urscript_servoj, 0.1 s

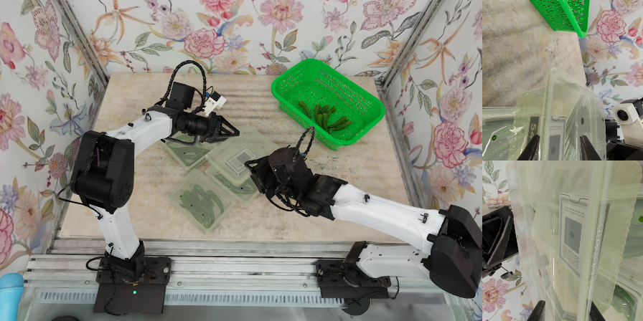R joints 52 70 42 -5 6 96, 243 -16 179, 59 59 -55, -41 -37 -83, 32. L joints -18 107 74 -20 61 -25, 363 36 170, 1 -92 -40, -27 -39 88, 32. Camera -148 13 885, 51 0 -86, 1 -100 1
servoj([0.9136, 1.2292, 0.7340, -0.0891, 0.1010, 1.6772]) # right
rq_move(167) # right
servoj([-0.3073, 1.8746, 1.2856, -0.3488, 1.0685, -0.4319]) # left
rq_move(169) # left

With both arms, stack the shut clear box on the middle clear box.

servoj([1.0012, 1.2283, 0.6817, -0.0027, 0.1861, 1.6881]) # right
rq_move(182) # right
servoj([-0.2959, 1.7845, 1.1701, -0.2795, 1.0753, -0.3912]) # left
rq_move(183) # left
